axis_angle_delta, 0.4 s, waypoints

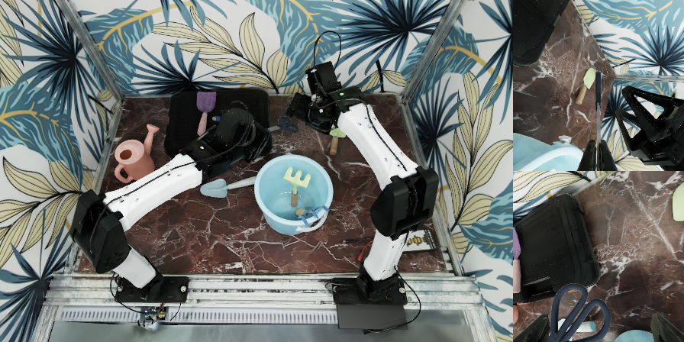R 439 -126 240, 52 23 -82, -23 -89 -39, 84. L 366 -17 264, 69 -51 -51, 30 -43 85, 4. Camera -141 -10 940, 50 2 -87, 1 -100 -2

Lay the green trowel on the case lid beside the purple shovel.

right position: 1.0 -9.4 -3.5; rotation: -0.35 -0.86 -0.38 8.2; gripper: 6.2
left position: -9.5 2.4 7.8; rotation: 0.72 0.14 -0.68 23.0; gripper: 0.0
